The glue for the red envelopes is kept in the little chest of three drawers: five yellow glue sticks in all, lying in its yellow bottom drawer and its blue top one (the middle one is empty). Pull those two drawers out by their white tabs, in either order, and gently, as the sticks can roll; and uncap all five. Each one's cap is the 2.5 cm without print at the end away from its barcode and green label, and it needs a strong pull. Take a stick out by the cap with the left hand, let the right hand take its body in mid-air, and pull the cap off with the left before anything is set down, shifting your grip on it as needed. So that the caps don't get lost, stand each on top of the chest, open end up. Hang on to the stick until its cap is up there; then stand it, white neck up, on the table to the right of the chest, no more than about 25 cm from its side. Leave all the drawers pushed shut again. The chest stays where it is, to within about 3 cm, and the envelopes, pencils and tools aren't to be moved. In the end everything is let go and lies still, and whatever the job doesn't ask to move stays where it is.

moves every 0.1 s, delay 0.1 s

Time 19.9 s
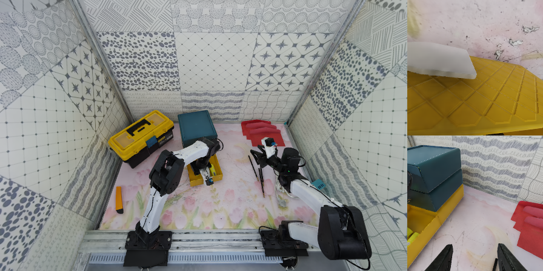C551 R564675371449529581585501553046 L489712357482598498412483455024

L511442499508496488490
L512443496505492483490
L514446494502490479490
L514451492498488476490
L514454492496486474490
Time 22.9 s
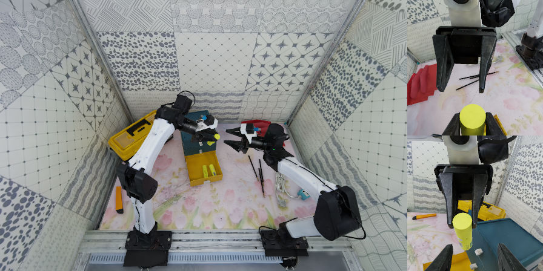C551 R521638361403500525524480595046 L509637360590542495484523404024

R491505500502494500500 L505466499502501489490
R492505500501495500500 L505467498503501490490
R494505499501496500500 L504470498504501491490
R496505499500497500500 L504476497504502492490
R497505499 L503477497504502493490
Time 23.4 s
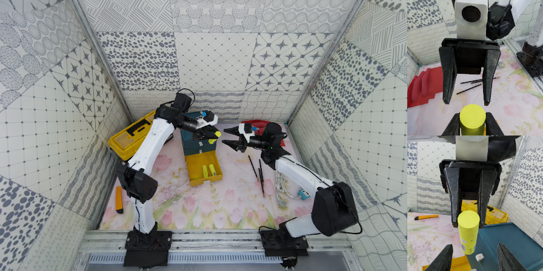C551 R519638361402499521521478595046 L510634361592539496486522403024

R497505500 L503478497504502493490
R497506500 L503478497504502493490
R497506500 L502481497504502494490
R498504500 L501485497504501496490
L500490497503501497490
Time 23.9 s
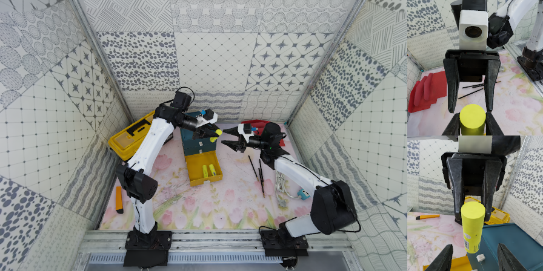C551 R519639361402499520520479596046 L511630361594535495486524404024

L500494498
L499495497
L499496497
L499497497
L499497497
L499498498
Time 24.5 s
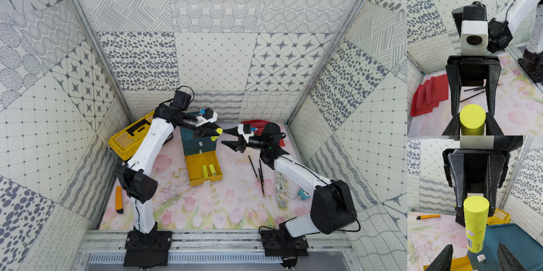C551 R519639361402499519519479596046 L511629361594533495486526404024

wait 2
L500503501
L500503501
L500503501
L500503501
L500503501
L500503501
L500503501
R489499501 L500503500
R478498502 L500503500
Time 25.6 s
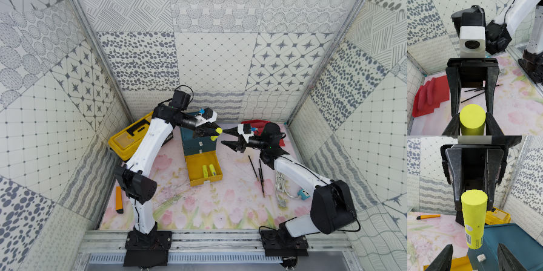C551 R518639361402499519519479596046 L511628360594533495486527405024

R474497504 L500503501
R478496507
R489497508500503500500
R496499507500504500500
R500499506500503500500
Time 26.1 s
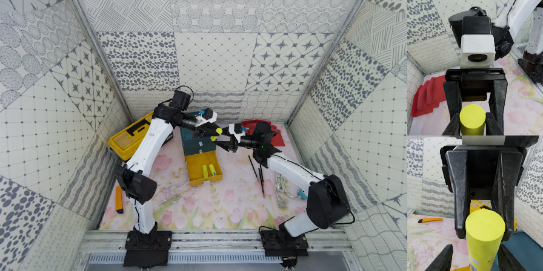C551 R510638361401498516516479596046 L511629360594533495486526405024

R501499505
R501499504
R501499504
R501499503500502500460
R501499503500502500460
